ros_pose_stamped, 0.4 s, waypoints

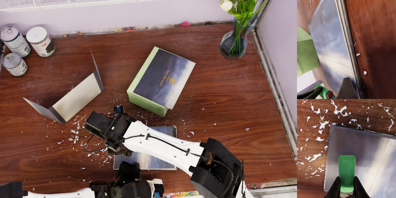R 229 88 61, 15 4 -99, 19 -98 -1, 23. L 166 54 30, 67 -25 -70, -66 24 -71, 0. Camera 9 -6 874, 43 2 -90, 1 -100 -2
right_pose: {position: {x: 0.2291, y: 0.0878, z: 0.0609}, orientation: {x: -0.993, y: -0.093, z: -0.077, w: 0.011}}
right_gripper: {position: 0.0232}
left_pose: {position: {x: 0.1655, y: 0.0538, z: 0.0297}, orientation: {x: -0.529, y: 0.755, z: -0.320, w: 0.219}}
left_gripper: {position: 0.0000}

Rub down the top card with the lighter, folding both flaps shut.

right_pose: {position: {x: 0.2318, y: 0.0907, z: 0.0539}, orientation: {x: -0.994, y: -0.075, z: -0.085, w: 0.008}}
right_gripper: {position: 0.0000}
